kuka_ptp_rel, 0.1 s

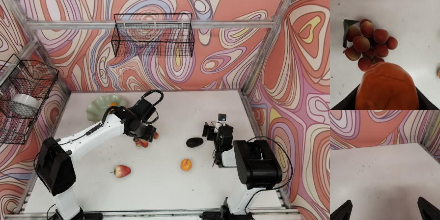R joints 1 99 26 54 4 3, 420 -313 88, 94 -6 -34, -8 -100 -3, 94. L joints -42 105 91 -56 -7 -22, 332 36 146, 32 -14 -94, -32 -95 3, 67. Camera -114 -57 883, 63 0 -78, -1 -100 -1

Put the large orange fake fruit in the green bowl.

L: PTP_REL {A1 2.35, A2 0.78, A3 1.10, A4 -0.34, A5 -1.72, A6 -4.09}
L: GRIP(27.4)
